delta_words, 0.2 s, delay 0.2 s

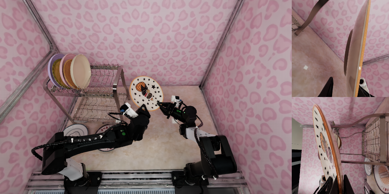R 74 628 468, -85 -10 51, -10 99 3, 6. L -24 602 426, 12 18 98, 56 -82 9, 30. Camera 890, -1 77 64, 100 1 0

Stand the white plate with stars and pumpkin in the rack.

R right 1 down 1 away 1 tipaway 0 close 6 L right 1 up 12 away 6 tipaway 1 tipright 1 close 30
